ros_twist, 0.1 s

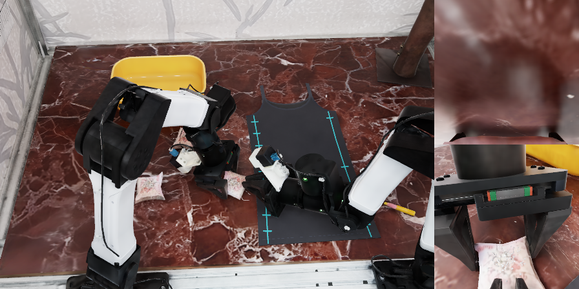R 218 28 44, 51 77 -39, 83 -55 -1, 12. L 241 75 15, -15 -34 -93, 92 -39 -1, 64. Camera -315 130 883, 61 -3 -79, -5 -100 0

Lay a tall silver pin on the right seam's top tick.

right_twist: {linear: {x: 0.003, y: 0.002, z: 0.000}, angular: {x: 0.00, y: 0.00, z: 0.00}}
right_gripper: {position: 0.012}
left_twist: {linear: {x: 0.000, y: 0.000, z: 0.000}, angular: {x: 0.03, y: 0.00, z: -0.02}}
left_gripper: {position: 0.042}
